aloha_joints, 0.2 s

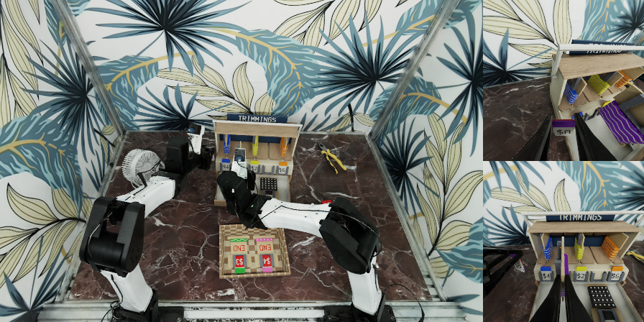R joints 54 117 79 18 56 17, 422 44 189, 98 -5 -19, -5 -100 -2, 4. L joints -13 100 62 16 13 -4, 496 153 178, 82 -44 -38, -41 -90 17, 31. Camera -115 58 879, 62 -2 -78, -1 -100 2
[-0.224, 1.742, 1.089, 0.277, 0.234, -0.066, 0.34, 0.946, 2.043, 1.382, 0.314, 0.981, 0.301, 0.04]

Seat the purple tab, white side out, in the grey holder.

[-0.224, 1.742, 1.089, 0.277, 0.234, -0.066, 0.23, 0.945, 2.065, 1.383, 0.309, 0.979, 0.310, 0.00]
